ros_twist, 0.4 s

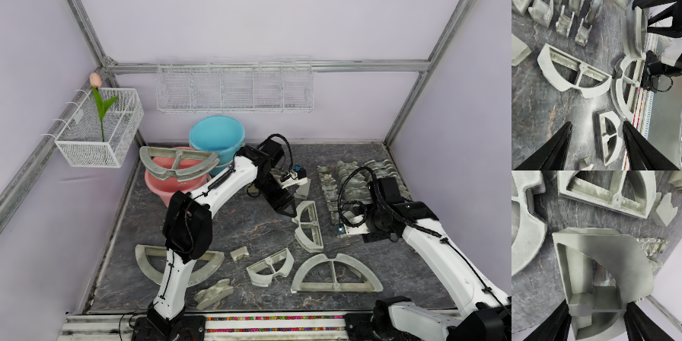R 258 -277 135, 40 0 -92, 90 19 39, 59. L 306 -50 154, -23 -58 -78, -84 -29 46, 64. Camera -122 62 864, 64 -1 -77, -1 -100 0

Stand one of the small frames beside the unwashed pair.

right_twist: {linear: {x: 0.014, y: 0.145, z: -0.007}, angular: {x: -0.02, y: -0.25, z: 0.54}}
right_gripper: {position: 0.018}
left_twist: {linear: {x: -0.023, y: 0.046, z: 0.028}, angular: {x: -0.21, y: 0.32, z: 0.25}}
left_gripper: {position: 0.066}
